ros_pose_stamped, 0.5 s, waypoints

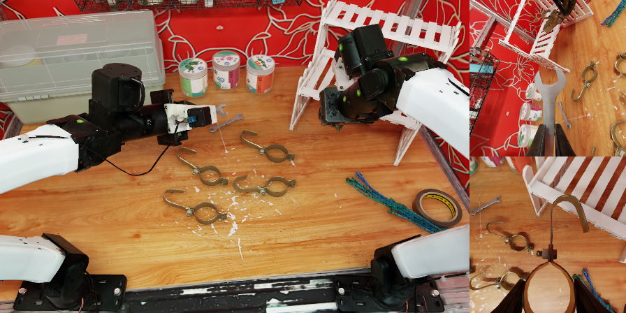R 304 -217 197, 57 8 -82, 7 -100 -4, 50. L 279 60 225, 58 -74 -33, -61 -12 -79, 10. Camera -254 -4 708, 65 -1 -76, 0 -100 1
right_pose: {position: {x: 0.3041, y: -0.2170, z: 0.1967}, orientation: {x: -0.953, y: -0.030, z: -0.299, w: 0.030}}
right_gripper: {position: 0.0500}
left_pose: {position: {x: 0.2795, y: 0.0595, z: 0.2249}, orientation: {x: -0.477, y: 0.662, z: -0.578, w: 0.022}}
left_gripper: {position: 0.0104}

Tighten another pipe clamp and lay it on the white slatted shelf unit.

right_pose: {position: {x: 0.3577, y: -0.2750, z: 0.1992}, orientation: {x: -0.879, y: 0.123, z: -0.455, w: -0.077}}
right_gripper: {position: 0.0074}
left_pose: {position: {x: 0.2775, y: 0.0637, z: 0.2189}, orientation: {x: -0.484, y: 0.661, z: -0.572, w: 0.020}}
left_gripper: {position: 0.0000}
